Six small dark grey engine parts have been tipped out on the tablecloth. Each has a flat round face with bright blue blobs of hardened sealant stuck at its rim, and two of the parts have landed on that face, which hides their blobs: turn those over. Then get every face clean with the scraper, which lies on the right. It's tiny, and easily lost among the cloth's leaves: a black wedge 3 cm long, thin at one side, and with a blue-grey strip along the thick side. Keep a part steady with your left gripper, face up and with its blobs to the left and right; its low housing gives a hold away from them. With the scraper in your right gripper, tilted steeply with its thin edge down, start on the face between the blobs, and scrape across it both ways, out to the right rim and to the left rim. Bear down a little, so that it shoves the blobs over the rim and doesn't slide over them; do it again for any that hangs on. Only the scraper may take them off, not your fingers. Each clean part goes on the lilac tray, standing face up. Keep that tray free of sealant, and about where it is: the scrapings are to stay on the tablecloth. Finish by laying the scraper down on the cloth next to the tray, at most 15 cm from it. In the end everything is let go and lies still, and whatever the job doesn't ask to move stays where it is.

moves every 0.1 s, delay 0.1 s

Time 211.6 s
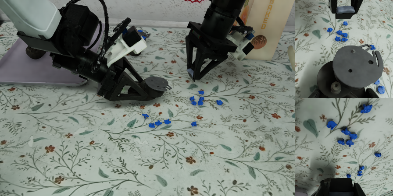C541 R529583369472596489534500406029 L501593364587549501510484402054

R502503502 L506479509512505492490
R502505500 L506479509512505492490
R502505500 L506479509512504492490
R502505500 L506479509510504492490
R502504500 L506480507509504493490
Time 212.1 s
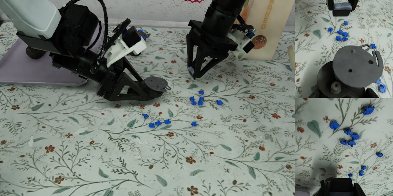C541 R529583370472596490534500406029 L501592365587549502509488401054

R501502500 L506483504506503494490
L505485503505503495490
L504489503503502497490
L503494502
L501499501
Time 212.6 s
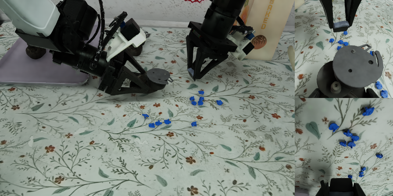C541 R529583370472596489534499406029 L502588366590543502505493400054

L500502499
L500503499
L499503499
L499503499
L500503499
L500503499
L499503499
L499503499
L500502499
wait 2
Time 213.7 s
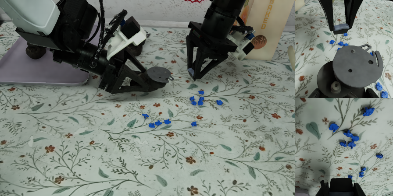C541 R529583370473596489534499406029 L503587366590543502505493400054

hold
R502504502496500499490 L494500506501494500490
R505509505493499497490 L488499512501489500490
R502504516497500499490 L474497519501480501490
R499496523502500501490 L460496526501472501490
R498491516503500502490 L448496532501465502490
